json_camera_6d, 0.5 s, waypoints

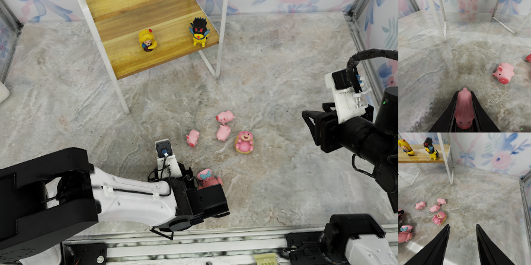R 245 -43 590, -31 -43 85, 93 -34 16, 45. L -82 77 721, -24 -52 82, 97 -21 14, 24. Camera 701, 0 -45 -89
{"right": {"position": [0.245, -0.043, 0.590], "rotation": [-0.219, -0.835, -0.505, 0.926, -0.342, 0.163], "gripper": 0.045}, "left": {"position": [-0.082, 0.077, 0.721], "rotation": [-0.101, -0.829, -0.550, 0.966, -0.213, 0.144], "gripper": 0.024}}

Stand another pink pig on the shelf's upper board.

{"right": {"position": [0.245, -0.043, 0.590], "rotation": [-0.219, -0.834, -0.507, 0.926, -0.342, 0.162], "gripper": 0.045}, "left": {"position": [-0.073, 0.068, 0.687], "rotation": [-0.131, -0.824, -0.552, 0.967, -0.228, 0.111], "gripper": 0.020}}
